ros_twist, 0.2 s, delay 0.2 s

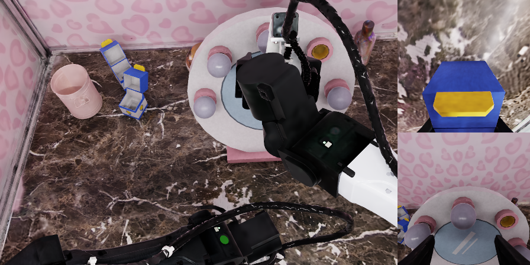R 427 -17 311, 93 6 -36, 3 -100 -7, 75. L 130 76 31, -2 3 -100, -93 -37 1, 46. Camera 4 1 856, 47 15 -87, 7 -99 -13

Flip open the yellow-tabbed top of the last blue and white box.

right_twist: {linear: {x: 0.000, y: 0.000, z: 0.000}, angular: {x: 0.01, y: 0.00, z: 0.00}}
right_gripper: {position: 0.076}
left_twist: {linear: {x: 0.014, y: -0.012, z: 0.132}, angular: {x: -0.24, y: -0.16, z: 0.05}}
left_gripper: {position: 0.044}
